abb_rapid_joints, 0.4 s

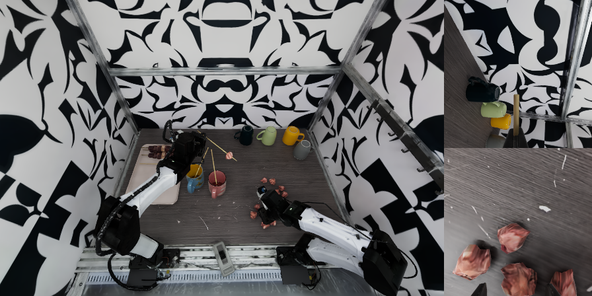R joints 42 59 28 -36 8 16, 177 -173 45, 38 17 -91, 42 -91 1, 51. L joints -26 86 64 9 -7 -86, 445 105 280, 91 -33 -25, 20 -18 96, 3. Camera -128 41 909, 62 -2 -78, -2 -100 1
T_ROB_R: MoveAbsJ [42.4,59.1,27.6,-35.7,7.7,16.2], vmax, fine, tool0;
T_ROB_R: g_MoveTo 50.7;
T_ROB_L: MoveAbsJ [-26.0,86.3,63.8,8.9,-6.9,-85.6], vmax, fine, tool0;
T_ROB_L: g_MoveTo 2.8;

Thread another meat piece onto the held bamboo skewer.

T_ROB_R: MoveAbsJ [42.0,60.9,23.0,-29.3,7.4,15.8], vmax, fine, tool0;
T_ROB_R: g_MoveTo 41.3;
T_ROB_L: g_MoveTo 0.0;
